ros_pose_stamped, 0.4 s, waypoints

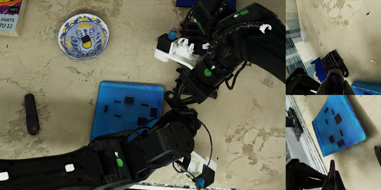R 237 -38 99, -35 56 -75, 59 -50 -64, 7. L 199 -54 95, 59 -51 -63, -35 55 -76, 26. Camera 3 2 860, 31 4 -95, 1 -100 -4
right_pose: {position: {x: 0.2367, y: -0.0380, z: 0.0992}, orientation: {x: -0.863, y: -0.362, z: 0.055, w: 0.347}}
right_gripper: {position: 0.0070}
left_pose: {position: {x: 0.1988, y: -0.0544, z: 0.0948}, orientation: {x: -0.297, y: 0.853, z: -0.372, w: 0.214}}
left_gripper: {position: 0.0263}

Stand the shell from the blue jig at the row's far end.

right_pose: {position: {x: 0.2370, y: -0.0384, z: 0.0986}, orientation: {x: -0.861, y: -0.370, z: 0.052, w: 0.346}}
right_gripper: {position: 0.0000}
left_pose: {position: {x: 0.1984, y: -0.0552, z: 0.0969}, orientation: {x: -0.295, y: 0.851, z: -0.377, w: 0.216}}
left_gripper: {position: 0.0482}
